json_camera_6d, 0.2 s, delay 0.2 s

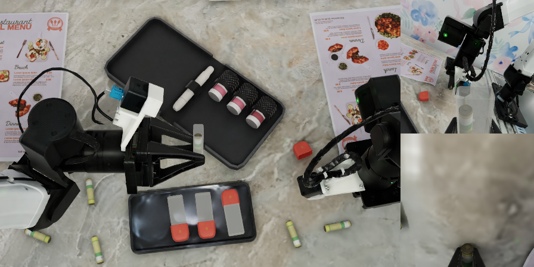R 262 88 861, 0 37 93, -19 -91 36, 9. L -8 26 710, 100 1 2, 0 68 -74, 25. Camera 850, 0 -36 -93
{"right": {"position": [0.262, 0.088, 0.861], "rotation": [-0.982, 0.175, -0.073, -0.189, -0.912, 0.364], "gripper": 0.009}, "left": {"position": [-0.008, 0.026, 0.710], "rotation": [0.020, -0.735, -0.678, 0.002, 0.678, -0.735], "gripper": 0.025}}

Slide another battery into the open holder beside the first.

{"right": {"position": [0.257, 0.077, 0.832], "rotation": [-0.984, 0.146, -0.098, -0.172, -0.915, 0.365], "gripper": 0.000}, "left": {"position": [-0.008, 0.026, 0.710], "rotation": [0.020, -0.735, -0.677, 0.002, 0.677, -0.736], "gripper": 0.000}}
